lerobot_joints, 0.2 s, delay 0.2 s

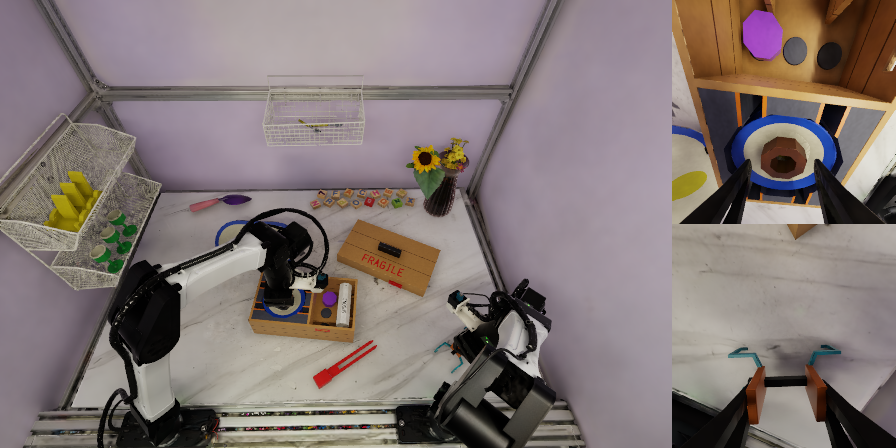R joints -44 68 36 -52 -16 -75, 168 -394 59, 25 14 -96, 52 -85 1, 63. L joints -41 111 89 -66 0 50, 280 60 95, 3 -2 -100, -100 1 -3, 60. Camera -125 -61 881, 63 -2 -77, -2 -100 0
{"right_j1.pos": -44.3, "right_j2.pos": 68.3, "right_j3.pos": 35.8, "right_j4.pos": -51.7, "right_j5.pos": -15.9, "right_j6.pos": -74.6, "right_grip.pos": 68, "left_j1.pos": -40.7, "left_j2.pos": 111.3, "left_j3.pos": 88.5, "left_j4.pos": -66.1, "left_j5.pos": 0.0, "left_j6.pos": 50.0, "left_grip.pos": 65}

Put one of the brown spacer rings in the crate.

{"right_j1.pos": -44.5, "right_j2.pos": 68.8, "right_j3.pos": 35.7, "right_j4.pos": -51.9, "right_j5.pos": -15.8, "right_j6.pos": -74.9, "right_grip.pos": 65, "left_j1.pos": -40.9, "left_j2.pos": 112.5, "left_j3.pos": 88.6, "left_j4.pos": -66.0, "left_j5.pos": -0.4, "left_j6.pos": 49.7, "left_grip.pos": 66}
